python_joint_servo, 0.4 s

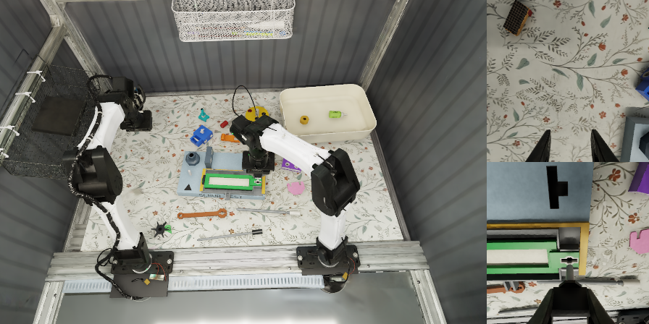R joints 40 105 89 -73 1 45, 262 -88 119, 1 -1 -100, -9 -100 1, 31. L joints 3 112 100 -57 2 3, 458 322 145, 36 -1 -93, -1 -100 0, 35. Camera -182 -48 959, 50 1 -86, -3 -100 -3
right.servo_j([0.693, 1.832, 1.546, -1.282, 0.022, 0.787])
right.gripper.move(0.031)
left.servo_j([0.052, 1.947, 1.749, -0.998, 0.029, 0.055])
left.gripper.move(0.035)

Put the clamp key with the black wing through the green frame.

right.servo_j([0.692, 1.831, 1.507, -1.247, 0.014, 0.778])
right.gripper.move(0.000)
